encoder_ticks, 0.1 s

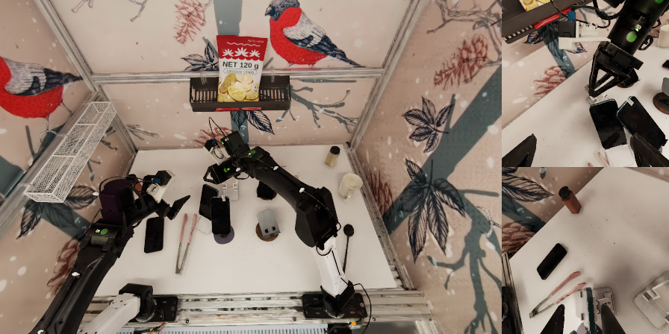R joints 38 123 116 -41 -28 5, 389 106 223, 17 74 -65, 73 -53 -42, 35. L joints -7 50 47 -20 26 27, 295 193 291, 76 -54 -37, -64 -73 -26, 92. Camera -120 -48 902, 63 0 -78, -2 -100 -2
2485,3443,3373,1580,1726,2107,35,1968,2618,2580,1825,2349,2351,92

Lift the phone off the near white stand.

2493,3471,3405,1589,1697,2096,35,1968,2618,2580,1825,2349,2351,92
